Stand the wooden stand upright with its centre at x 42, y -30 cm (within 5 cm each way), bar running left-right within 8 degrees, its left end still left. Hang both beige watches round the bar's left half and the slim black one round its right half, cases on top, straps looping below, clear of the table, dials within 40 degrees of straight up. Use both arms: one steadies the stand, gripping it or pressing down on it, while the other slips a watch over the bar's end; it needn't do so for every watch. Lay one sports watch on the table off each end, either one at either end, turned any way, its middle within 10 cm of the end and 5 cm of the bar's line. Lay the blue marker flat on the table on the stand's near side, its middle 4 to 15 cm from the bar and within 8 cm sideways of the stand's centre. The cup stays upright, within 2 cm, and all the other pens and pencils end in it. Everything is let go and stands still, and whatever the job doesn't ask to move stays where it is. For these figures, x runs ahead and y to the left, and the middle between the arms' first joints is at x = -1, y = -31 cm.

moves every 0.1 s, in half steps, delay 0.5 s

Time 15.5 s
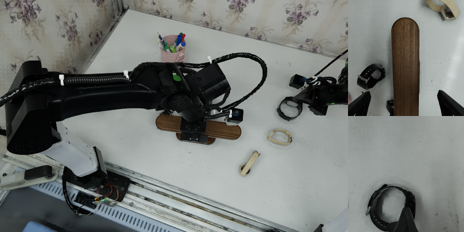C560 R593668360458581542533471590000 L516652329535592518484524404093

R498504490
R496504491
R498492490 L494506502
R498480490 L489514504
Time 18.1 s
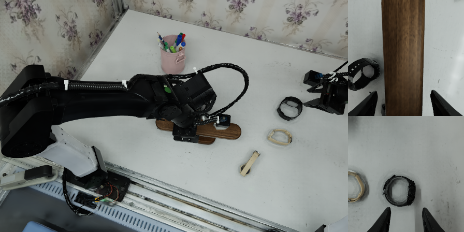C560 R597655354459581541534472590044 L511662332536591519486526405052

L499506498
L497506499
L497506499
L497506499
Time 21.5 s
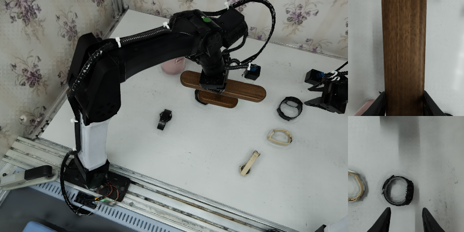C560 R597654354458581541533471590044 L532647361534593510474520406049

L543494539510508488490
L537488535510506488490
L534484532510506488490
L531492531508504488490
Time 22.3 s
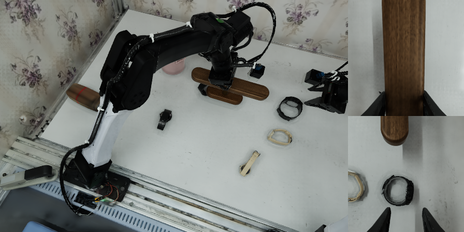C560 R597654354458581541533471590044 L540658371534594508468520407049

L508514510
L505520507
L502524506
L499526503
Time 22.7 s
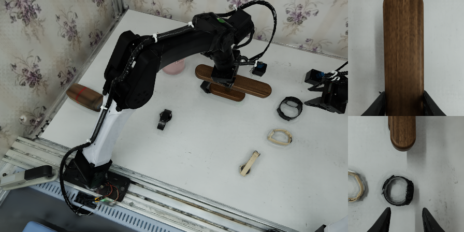C560 R597654354458581541533471590044 L542659374538592510467523408049

L494526502
L492524501498498507490
L489524500498498507490
L489524500499498509490
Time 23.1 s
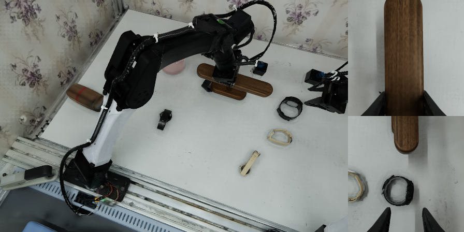C560 R597654354458581541533471590044 L544659374541591510468525409049

L489524500499498509490
L487524499497498510490
L489524498497498510490
L489522498497498510490
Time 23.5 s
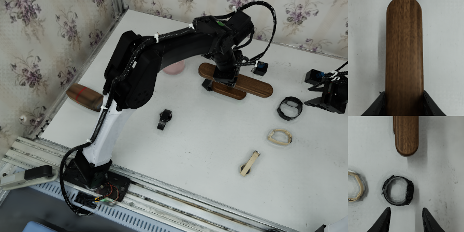C560 R597654354458581541533471590044 L545660375542590511468526409049

L489522498497498510490
L489522498497498508490
L489522498497500508490
L489522498497500508490
L489522498497498508490
L489522498497498508490
L489518498497498508490
L491512499497498508490
L493500498497498508490
L495488498498498507490
L499478496498498507490
L502466495498498507490
L514462486
L525458480
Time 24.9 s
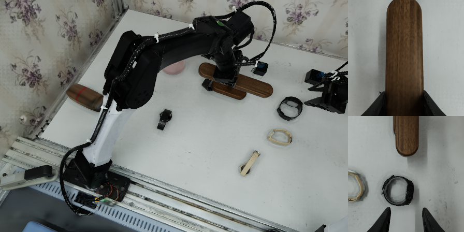C560 R597654354458581541533471590044 L545660375542590511468526409049

L527458469
L529458459
L515460439
L499460423
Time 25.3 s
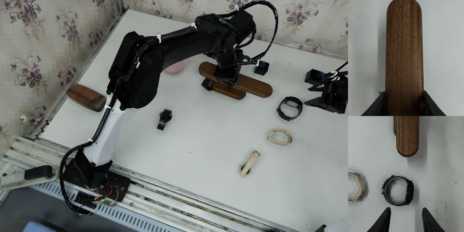C560 R597654354458581541533471590044 L545660375539592509467523408049

L480460407
L474458403
L479458420
L482458434
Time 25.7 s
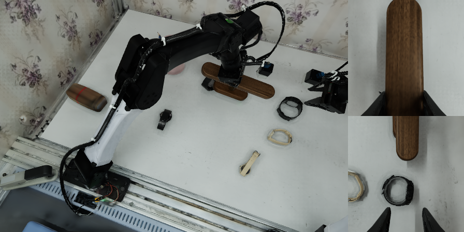C560 R597654354458581541533471590044 L548660372537592511468524408049

L484458446
L483458449
L485456450
L487458454
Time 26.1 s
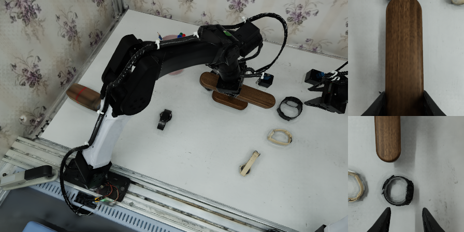C560 R597654354458581541533471590044 L544660361537592510467523408049

L489458459
L490458461
L490458461
L487458460
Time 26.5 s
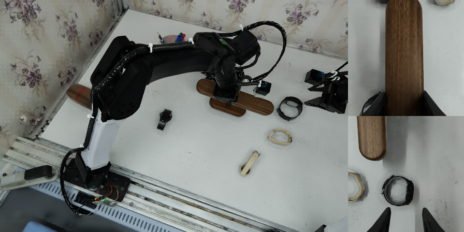C560 R597654354458581541533471590044 L541660356537592511468524408049

L487458460
L489458466
L493458471
L495458476
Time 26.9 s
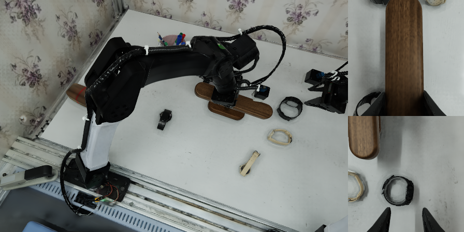C560 R597654354458581541533471590044 L540660354537592511469524408049

L495458476
L495458476
L495458476
L497460480
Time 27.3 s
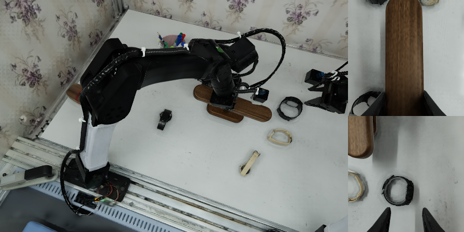C560 R597654354458581541533471590044 L539660352537592511468524408049

L503460492503502492490
L510464505505500490490
L515468511506498487490
L516476513505498490490
L515484511505500490490
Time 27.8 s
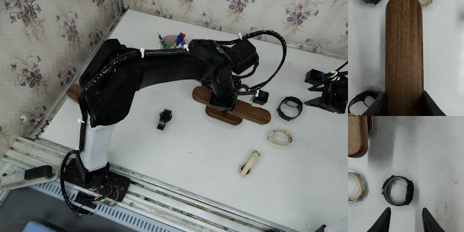C560 R597654354458581541533471590044 L537659348534594508466520408049

L517488511503500492490
L515488507503500492490
L511490507502500495490
L510492505
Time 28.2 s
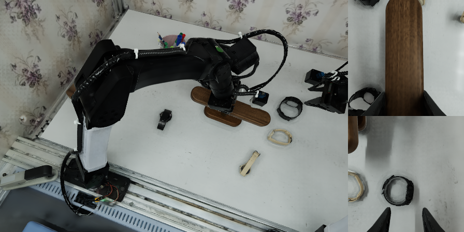C560 R597654354458581541533471590044 L537657347535593509467521408049

L508492503
L505494502
hold
hold
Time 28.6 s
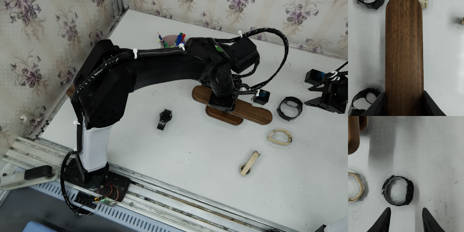C560 R597654354458581541533471590044 L538656348537592510467523409049

hold
hold
hold
hold
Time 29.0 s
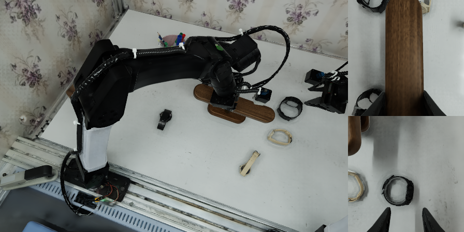C560 R597654354458581541533471590044 L539655349539592511467525409049

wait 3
L499506498
L499510498
L499518498
L499526498
L497536499
L495544498
L494542496
L495540498
L495540498
L494546496
L492544497
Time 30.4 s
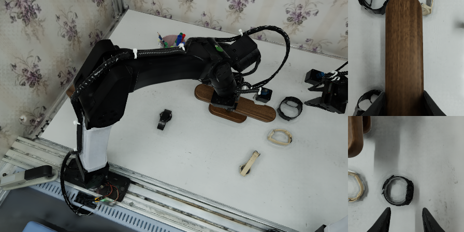C560 R597654354458581541533471590044 L540656349539591511468525409049

L494542496
L494538496
L494536496
L492536495496500506490
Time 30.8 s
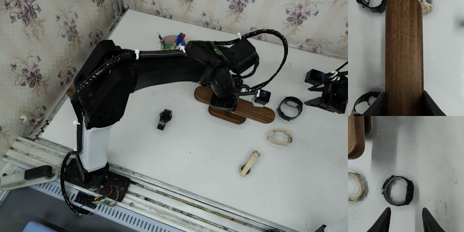C560 R597654354458581541533471590044 L540658349540591512468526409049

L492536495496500506490
L492536495496500506490
L492536495497500508490
L492532495497500508490
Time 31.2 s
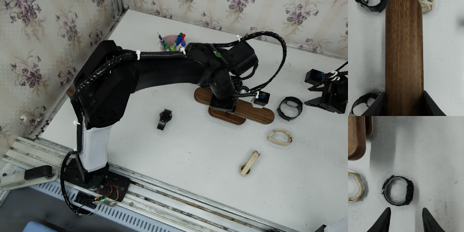C560 R597654354458581541533471590044 L540659349541590512468527409049

L495524498
L493522498
L490522497498500505490
L490520495498500507490
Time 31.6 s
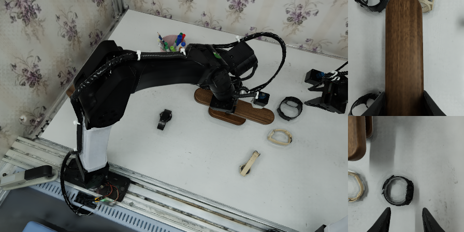C560 R597654354458581541533471590044 L540660349540591512468526409049

L487520494498500507490
L485518495497500510490
L484518497497500510490
L483518496497500510490
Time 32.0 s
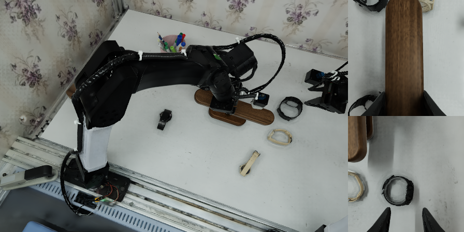C560 R597654354458581541533471590044 L541661349542590512468527409049

L485518495497500510490
L485518495497500510490
L485516495497500508490
L488516496498500507490
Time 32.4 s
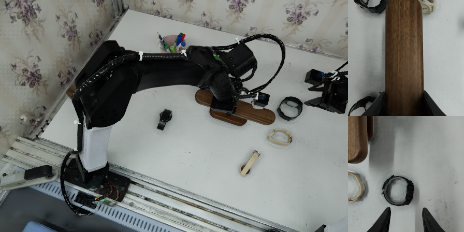C560 R597654354458581541533471590044 L541661349542590512469527409049

L490516495498500507490
L490514495498500507490
L488514496498500507490
L488514496498500507490
L488514496498500507490
L488514496498500507490
L489514498498500507490
L489514498498500507490
L489514498498500507490
L488514496498500507490
L488514496498500507490
L488514496498500507490
L489514498498500507490
L488514496498500507490
L488512496498500507539
L488510496498500507539
L488480490498500505538
L512416493504500488508
L524374502509496478500
L528350506510490470500
L534358511511490466500
L530368527509478462500
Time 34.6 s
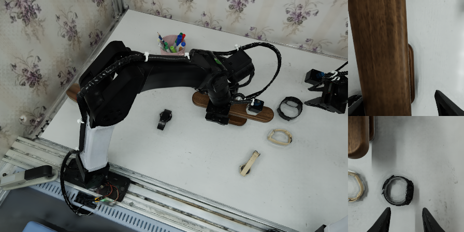C560 R597654354458581541533471590044 L535669347530595508466518408090

L525384544508466459500
L522392558506454455489
L519394572508446452489
L517398575509444450484
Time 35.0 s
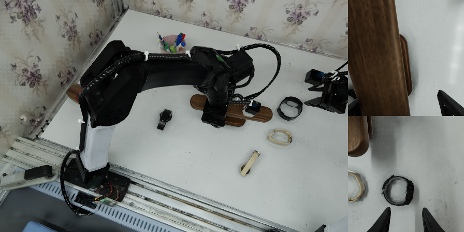C560 R597654354458581541533471590044 L532663346526596507469515406093

L520404576509442450490
L523406577511442449486
L524406581513442448490
L525406583514442448485
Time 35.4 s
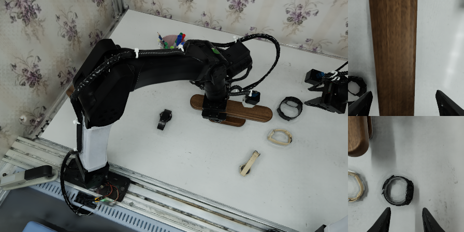C560 R597654354458581541533471590044 L529661350528596509485513402083

L522406588514440448490
L518412592515438449487
L517416590516442451492
L520416576518454457493
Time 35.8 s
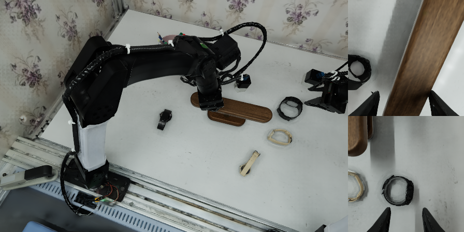C560 R597654354458581541533471590044 L526662357531594514516509402063

L520422569517460461492
L518426566518464463492
L518430564519466465490
L515432563520470467490
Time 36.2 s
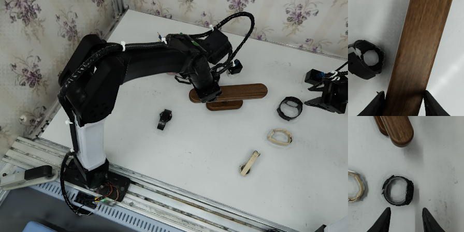C560 R597654354458581541533471590044 L524661364534592521540506408054

L516434558519474471490
L513438557517474472490
L511440558518474474490
L512444560518474474490
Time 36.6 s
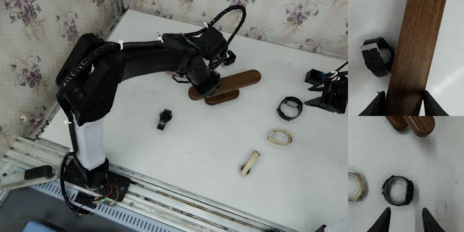C560 R597654354458581541533471590044 L523661368536590525554502416053

L512444555519478476490
L515444550519484478504
L515444546520488480500
L516444543520490480490
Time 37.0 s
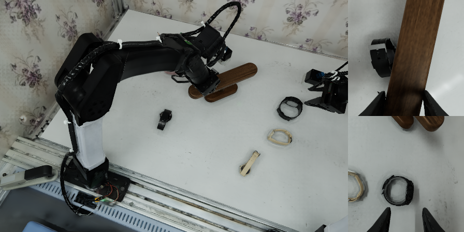C560 R597654354458581541533471590044 L523661370536589528561500421053

L516444543518490480490
L516444541518490480504
L517444539519492482500
L520446531517496483490
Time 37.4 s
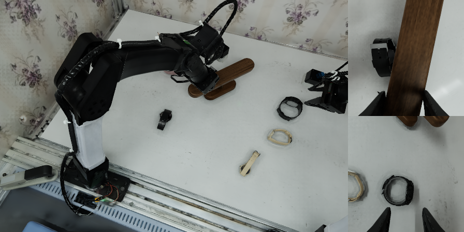C560 R597654354458581541533471590044 L522661372536588530565499424053

L521450522515500484504
L523452515511502485500
L523456510511502485500
L520460507508502488500
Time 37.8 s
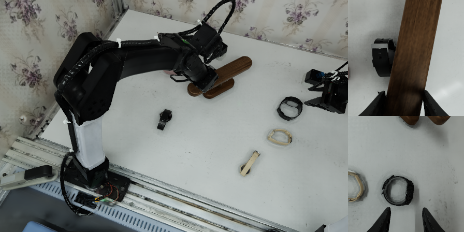C560 R597654354458581541533471590044 L522661375536587533568499427052

L517466504507502491500
L511478502504502494500
L511486500
L508490499
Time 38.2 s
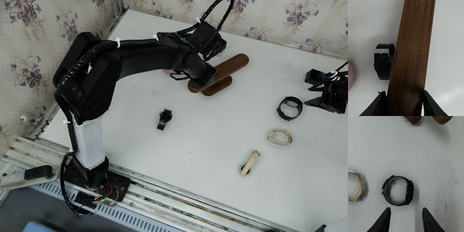C560 R597654354458581541533471590044 L522658377538585537569500428051

L507494497
L504496499
hold
hold
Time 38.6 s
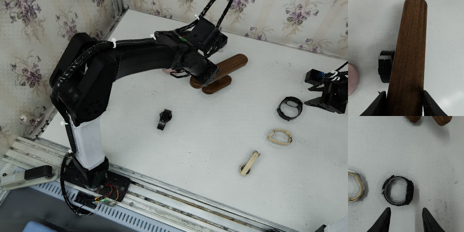C560 R597654354458581541533471590044 L523656378540583539569500428051

hold
hold
hold
L502504493500496500500
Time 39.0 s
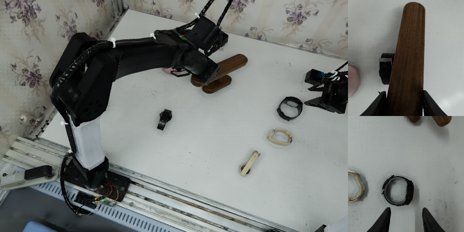C560 R597654354458581541533471590044 L524655378541582540569500428050

L503506490502492499500
L508510482504484500500
L512514474506476500500
L510522470509470501500
L506528472511466502500
L502532478512462504500
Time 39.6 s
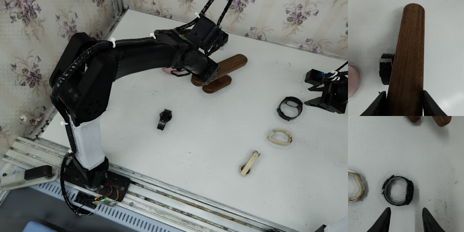C560 R597654354458581541533471590044 L524654378541582540570500429050

L499534481512460504500
L500536483515460505500
L498540488515462507500
L490546495512470510500
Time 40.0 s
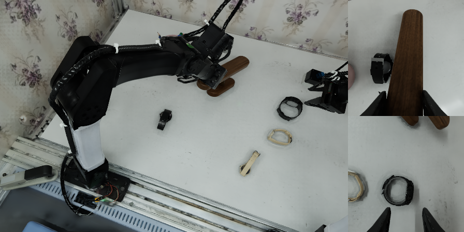C560 R597654354458581541533471590044 L529654372538579549578502437050

L485554499509472514500
L483558500510474515500
L484560497509476518500
L484558497509478518500
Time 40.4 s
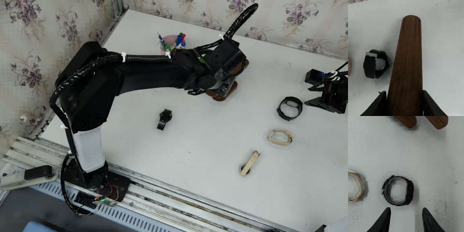C560 R597654354458581541533471590044 L533652368533573559586503448049

L481558496510482520500
L481558496512484521500
L481558496512486521500
L478556500510488522500
